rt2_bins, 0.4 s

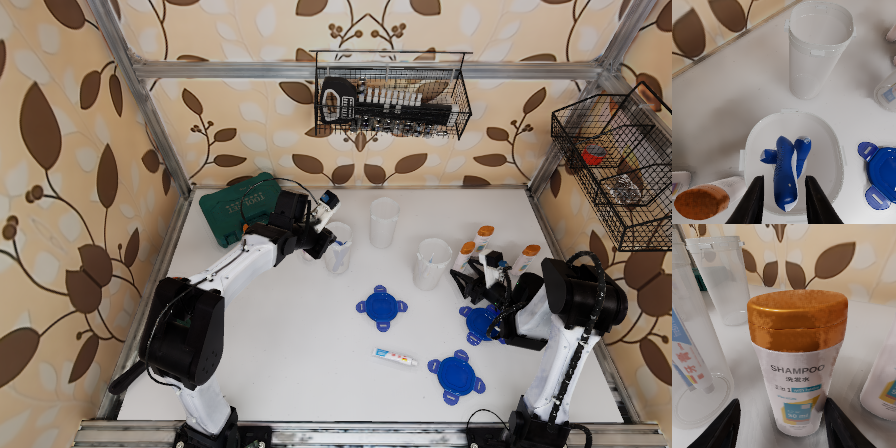R 411 -269 38, 80 58 -16, 57 -82 -7, 62. L 433 92 154, 53 -50 -68, -68 -73 1, 29. Camera -119 61 887, 63 1 -78, 0 -100 -1

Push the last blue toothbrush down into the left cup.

0 120 123 133 129 128 128 86 129 127 126 128 128 128 178
